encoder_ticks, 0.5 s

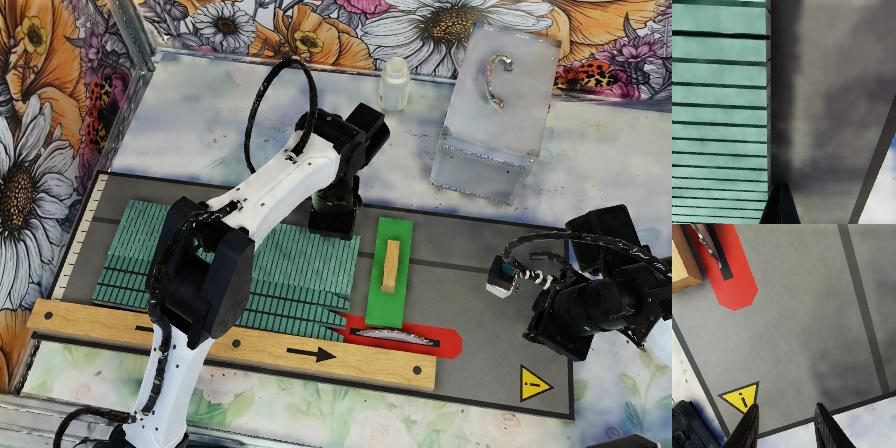R joints 15 67 53 -65 -12 -47, 197 -215 137, 13 25 -96, 89 -45 0, 37. L joints -32 131 112 -72 1 -116, 370 66 62, -2 -1 -100, 99 -12 -2, 0. Camera -37 37 896, 45 3 -89, 3 -100 -2
2224,2810,2646,1310,1910,1509,37,1686,3543,3323,1232,2063,732,0

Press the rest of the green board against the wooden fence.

2224,2810,2646,1310,1910,1509,37,1752,3482,3328,1213,2039,812,0
